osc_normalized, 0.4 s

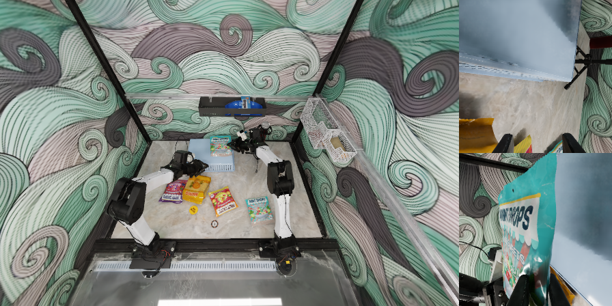R 539 -61 181, 31 89 -34, 9 -39 -92, 15. L 406 87 124, 46 -67 -58, 15 -58 80, 38. Camera -118 -49 894, 64 -1 -77, -1 -100 1

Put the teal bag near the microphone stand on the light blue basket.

[0.072, 0.017, -0.189, -0.204, 0.084, 0.002, 1.00, -0.239, -0.254, -0.086, -0.001, 0.011, -0.024, 0.15]
